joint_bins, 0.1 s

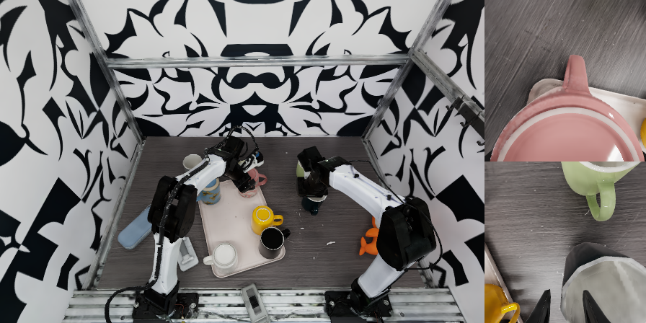R joints 23 99 77 -54 6 22, 350 -180 113, 27 0 -96, -1 -100 0, 34. L joints -25 121 97 -40 16 32, 429 42 85, 23 -43 -87, -88 -48 1, 87. Camera -119 64 893, 62 -1 -78, -1 -100 0

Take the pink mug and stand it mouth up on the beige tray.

124 125 136 124 110 138 93 128 128 131 123 129 129 178
